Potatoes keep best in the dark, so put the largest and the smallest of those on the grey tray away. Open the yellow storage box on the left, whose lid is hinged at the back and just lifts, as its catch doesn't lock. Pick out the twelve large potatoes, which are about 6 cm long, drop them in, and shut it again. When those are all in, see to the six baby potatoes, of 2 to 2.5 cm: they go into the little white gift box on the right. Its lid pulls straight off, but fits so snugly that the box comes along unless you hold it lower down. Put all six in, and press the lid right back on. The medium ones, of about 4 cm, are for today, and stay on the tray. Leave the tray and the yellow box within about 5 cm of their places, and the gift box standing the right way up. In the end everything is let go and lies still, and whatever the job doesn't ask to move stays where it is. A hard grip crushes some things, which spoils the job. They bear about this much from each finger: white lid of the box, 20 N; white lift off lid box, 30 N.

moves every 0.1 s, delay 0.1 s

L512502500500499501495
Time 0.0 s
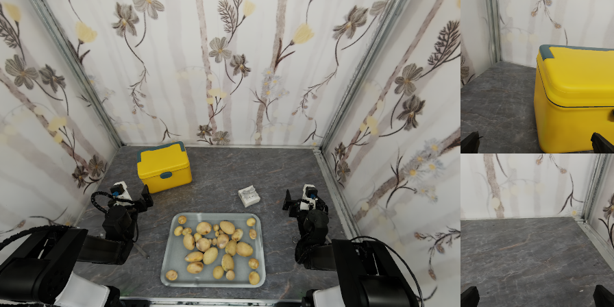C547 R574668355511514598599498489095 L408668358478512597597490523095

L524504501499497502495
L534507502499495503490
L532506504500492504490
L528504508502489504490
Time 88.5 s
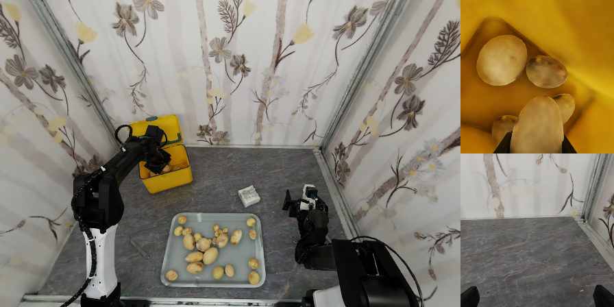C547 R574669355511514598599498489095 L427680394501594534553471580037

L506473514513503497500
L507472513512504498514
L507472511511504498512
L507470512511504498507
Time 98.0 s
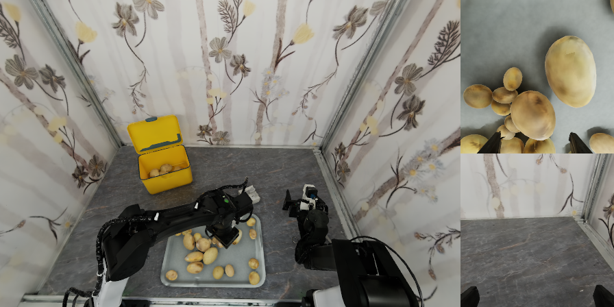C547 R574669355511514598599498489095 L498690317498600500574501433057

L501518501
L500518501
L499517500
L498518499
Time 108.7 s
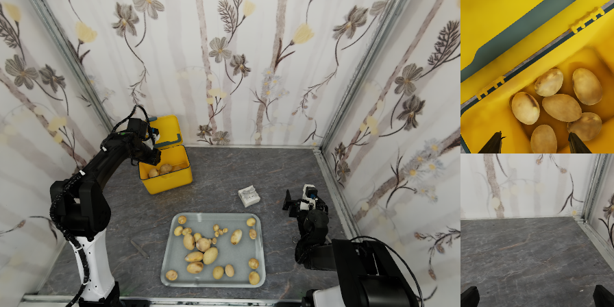C547 R574669355511514598599498489095 L419666394501589545597511477056

L536485463493503500500
L535484463495502500500
L533488463495501500500
L531495463494500501500
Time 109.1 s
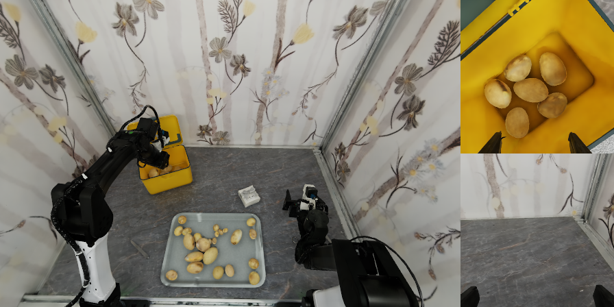C547 R574669355511514598599498489095 L432663386504592539595508470056

L529499464494500501500
L529500463494500502500
L529498464495499502500
L528497465495499502500
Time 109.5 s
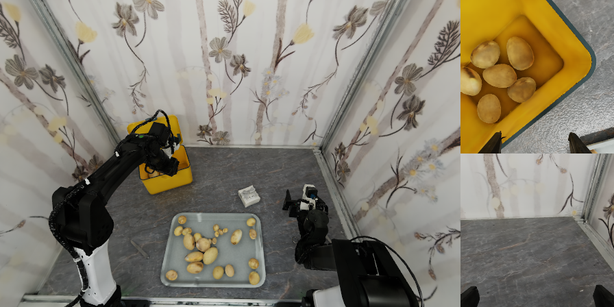C547 R574669355511514598599498489095 L443663376506594533594506466056

L528498465495499502500
L526500465495499502500
L526500464495499502500
L526500464495499502500
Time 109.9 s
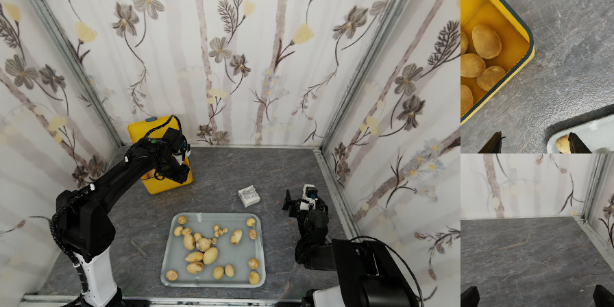C547 R574669355511514598599498489095 L454664367506596528593505462056

L526499465495499502500
L526500465495499502500
L525501465495499502500
L525501464495499503500
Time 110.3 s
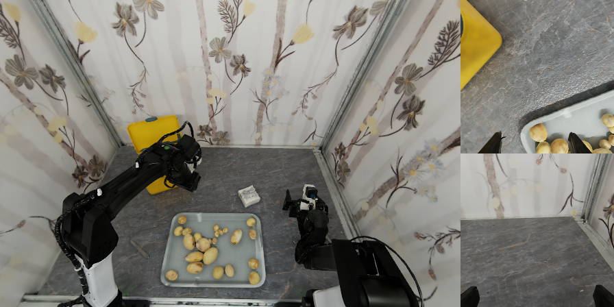C547 R574669355511514598599498489095 L467665357507597522591503459056

L524501464495499503500
L524501465495499503500
L524501466495499503500
L525501467495499503500
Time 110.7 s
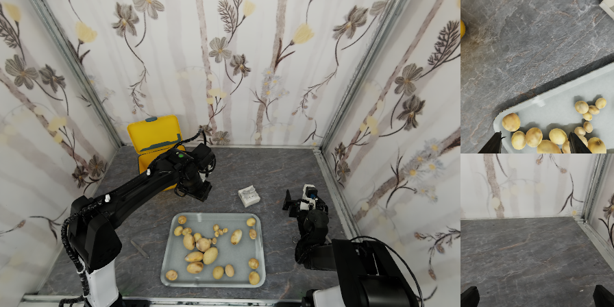C547 R574669355511514598599498489095 L476665347507598518590502456056

L526502469495499502500
L528504470495499502500
L528508470494499503500
L528510469493499503500
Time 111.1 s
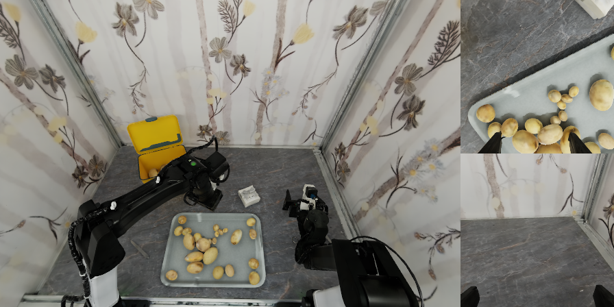C547 R574669355511514598599498489095 L488665337507599514588500453056

L528509469493499503500
L517507478494498503500
L514506480494498503500
L511506481495499504500
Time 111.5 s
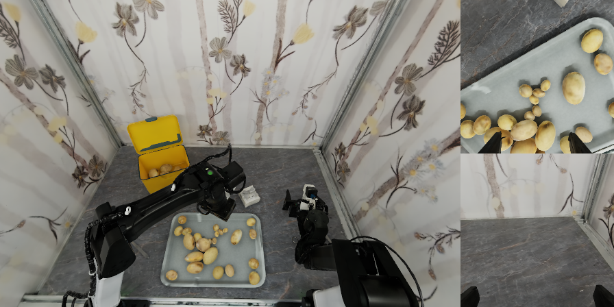C547 R574669355511514598599498489095 L497666330508599511587498451056

L512506481495499504500
L509506482496499504500
L507506483496499503500
L504506486496499503500
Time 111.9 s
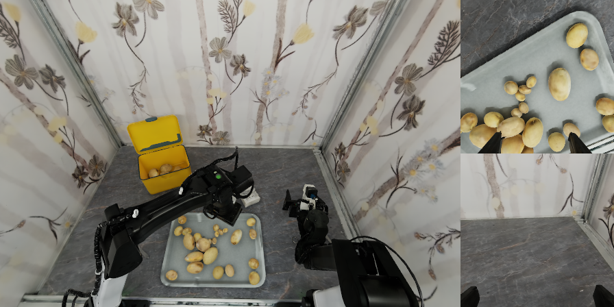C547 R574669355511514598599498489095 L502666326508599508587497451056

L504506489496499503500
L505506489497499504500
L504507489497499504500
L503506488497499504500
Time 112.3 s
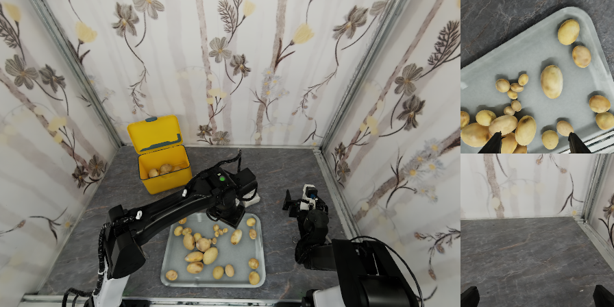C547 R574669355511514598599498489095 L504666324508599506587496451056

L502506489497499504500
L501505491497499503500
L499506493497499503500
L497506494498499504500
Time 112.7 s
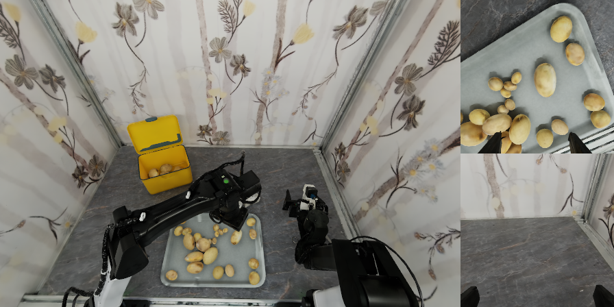C547 R574669355511514598599498489095 L506667322508600505587496450056

L496506495498499504500
L496506495498499504500
L496505495498499504500
L497504496499500503500
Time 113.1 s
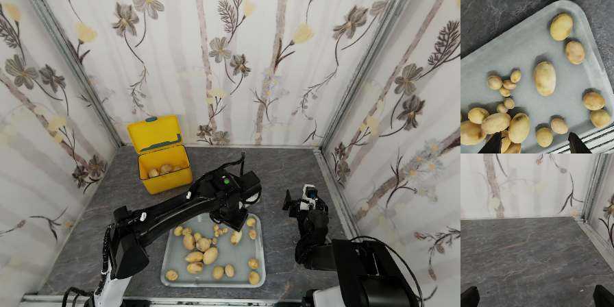C547 R574669355511514598599498489095 L506667322507600504587496451056

L498502498
L498501499
L498501500
hold
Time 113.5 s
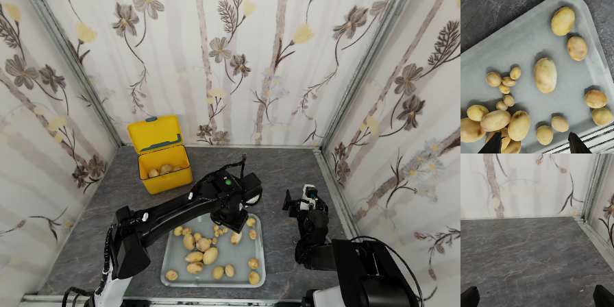C547 R574669355511514598599498489095 L506668321505600503587497451056

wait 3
L504510501500498501500
L509520501499497502500
L514531502498496503500
L517539503497495503500
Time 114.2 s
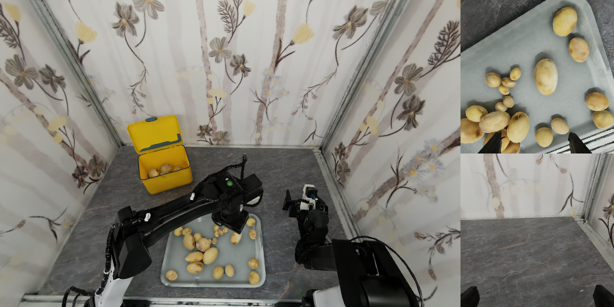C547 R574669355511514598599498489095 L506670320503600503588499452056

L516541504498494503500
L515537505499494501500
L512533504500495499500
L509531503500496499500
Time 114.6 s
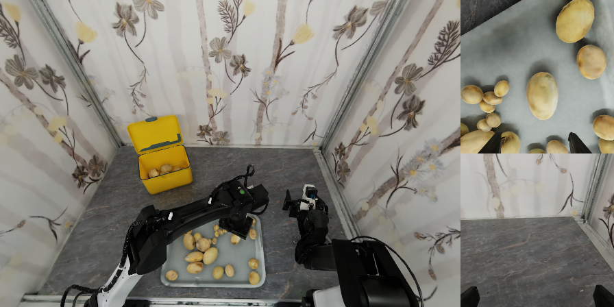C547 R574669355511514598599498489095 L510684321498600500590502456056

L505529502
L505526502
L504522502
L504518502
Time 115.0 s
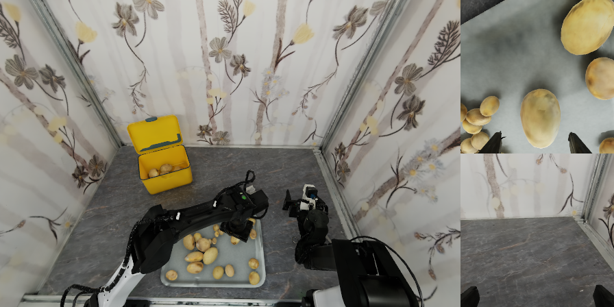C547 R574669355511514598599498489094 L510692321497600499591502459056

L504516502
L503515501
L502513501
L501513501
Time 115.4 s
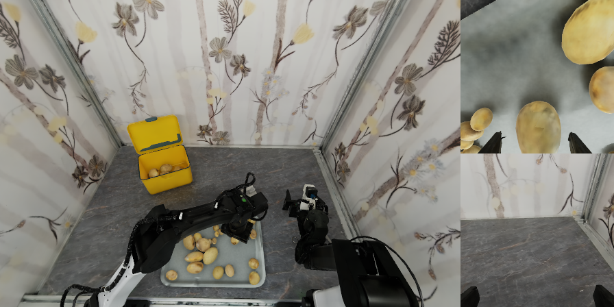C547 R574669355511514598599498489094 L511695321499600500591501459056

L501513500
L501514500
L501511500
L501509500
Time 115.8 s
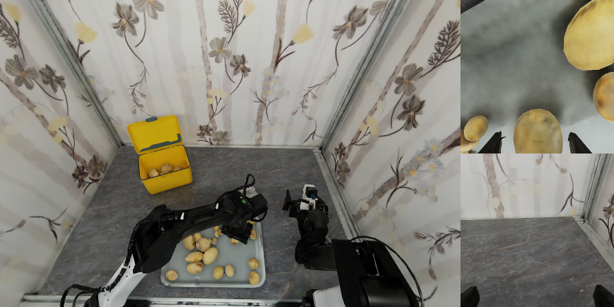C547 R574669355511514598599498489094 L511697321499600500591501459056

L500506500500500500495
L500506499500500501495
L499505499500500501490
L500504500500500501490
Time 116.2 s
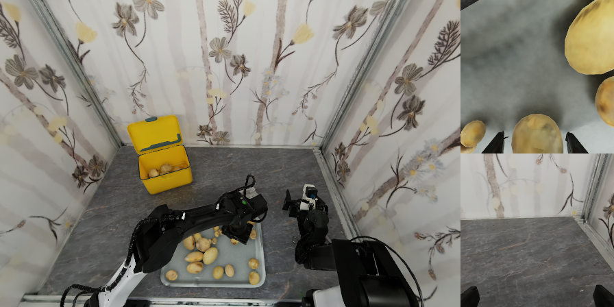C547 R574669355511514598599498489094 L511698321499600500591501459048

L500504500500500500490
L499504500500500500490
L500502500500500500490
L500501500499500500490
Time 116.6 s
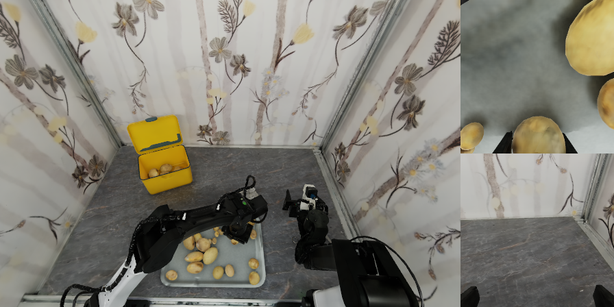C547 R574669355511514598599498489094 L511699321498600500591502459038

L500501500499500500495
L500501500500500500495
L500501500500500500495
L500501500499500500505
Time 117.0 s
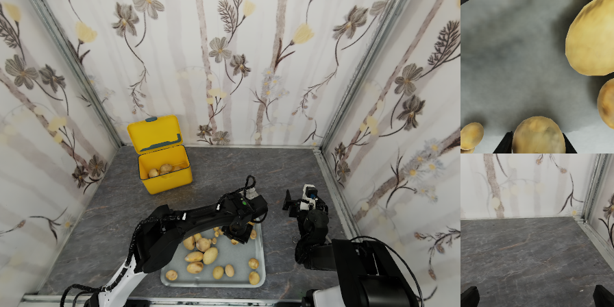C547 R574669355511514598599498489094 L511699321498600500591502459037

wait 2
L500487500
L500473500
L497452504502499499500
L493433508505498498500
L484432515507498498500
L475432523509498497500
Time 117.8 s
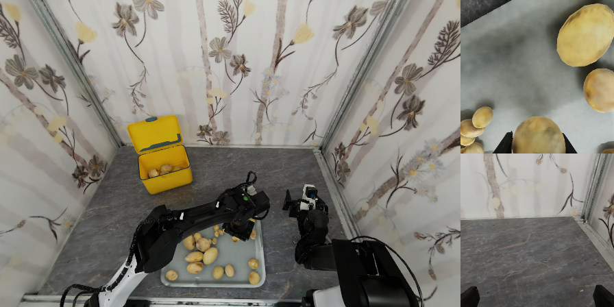C547 R574669355511514598599498489094 L511692322497600500591502459037

L468441530509498497500
L466449533509498497500
L467458533509499497500
L468463532509500497500
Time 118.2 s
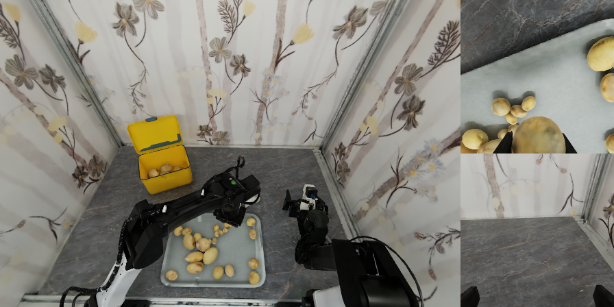C547 R574669355511514598599498489094 L503681331498600505593503464037

L468465531510501496500
L469465531510502496500
L470465532511502496500
L471465534511502496500
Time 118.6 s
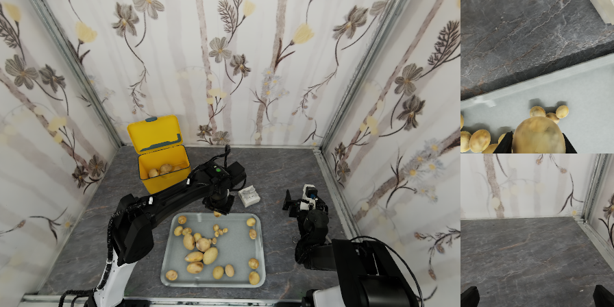C547 R574669355511514598599498489094 L493677340499600509594504466037

L471465533511501496500
L470465533511501496500
L470464533511501496500
L471463533512502496500
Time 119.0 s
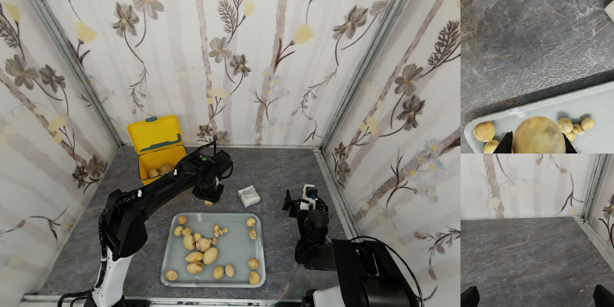C547 R574669355511514598599498489094 L482674352500599514595505468037

L472462534512502496500
L473459535513502495500
L474457537514501495500
L474457537514501495500
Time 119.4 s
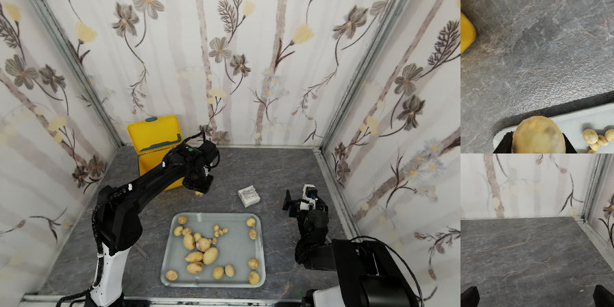C547 R574669355511514598599498489094 L474672360500599517595505470037

L474458537514501495500
L474461536514502496500
L474466536513502496500
L475470536512502497500
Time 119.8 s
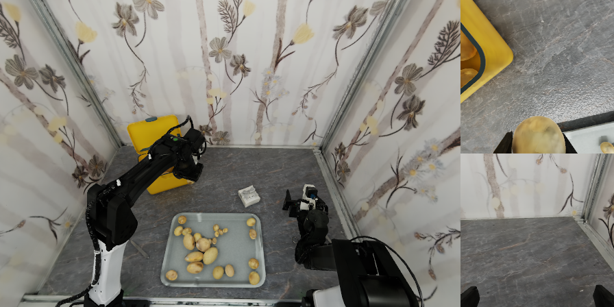C547 R574669355511514598599498489094 L464666370502597524596505472037

L475474537511502496500
L475479538510502497500
L475484537509502497500
L475484537510502497500
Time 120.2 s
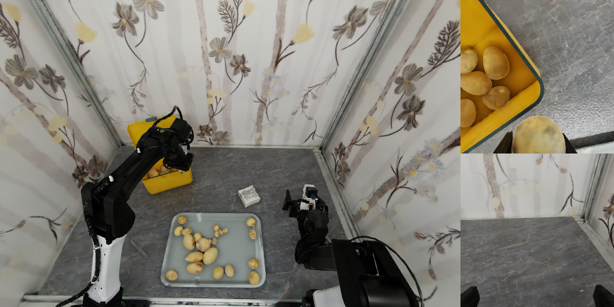C547 R574669355511514598599498489094 L455662381503595531596505474037

L475484536510502497500
L476484537511502496500
L477489537512502496500
L478495536512501497500
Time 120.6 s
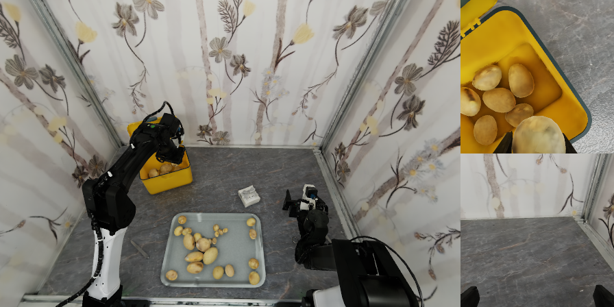C547 R574669355511514598599498489094 L445663391504594535597505476037

L487493527510502497500
L493500523509502497500
L497504519509503497500
L498506518509502498500
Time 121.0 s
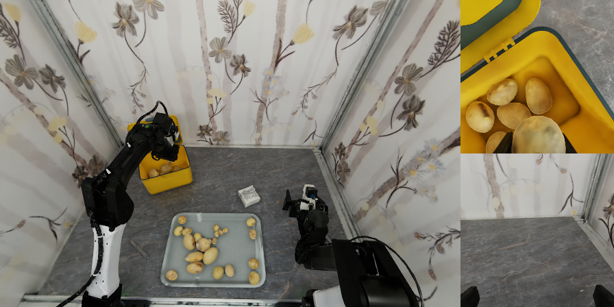C547 R574669355511514598599498489094 L439667397504592539597505477037

L497499516509502498500
L498490517511501497500
L499488516512501497500
L500488513510501498500
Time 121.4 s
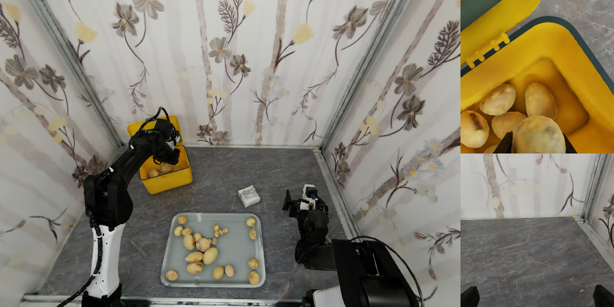C547 R574669355511514598599498489094 L438675399505592539597505477037

L501483512511501498500
L501477514512501497500
L500479512511501497500
L500476512511501498500
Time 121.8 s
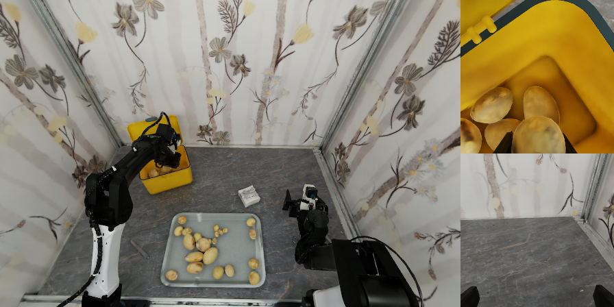C547 R574669355511514598599498489094 L438681399505592539597504477037

L500472512512501498500
L500469511511501498514
L500467510511501498512
L500464511511501498507
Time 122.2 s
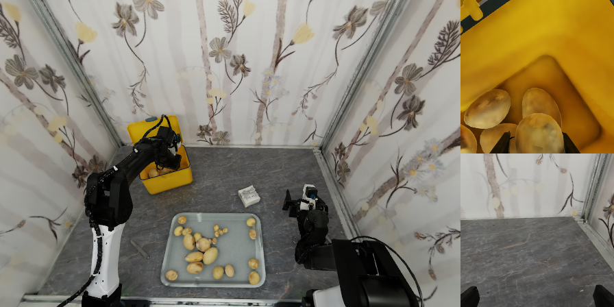C547 R574669355511514598599498489094 L438683400505592540597504477049

L500464509510501498500
L500465508509501498500
L500468507508501498500
L500476506507500498500
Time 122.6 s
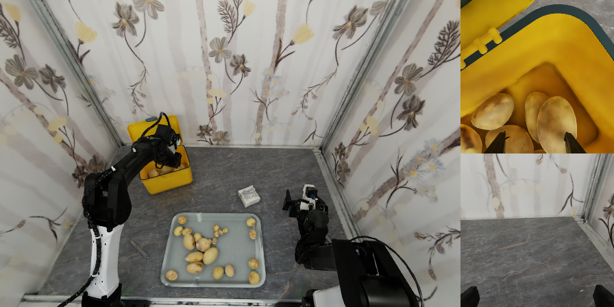C547 R574669355511514598599498489094 L438679401506590544597505477049

L501488504504500499500
L502497502
L501503500
L501504499
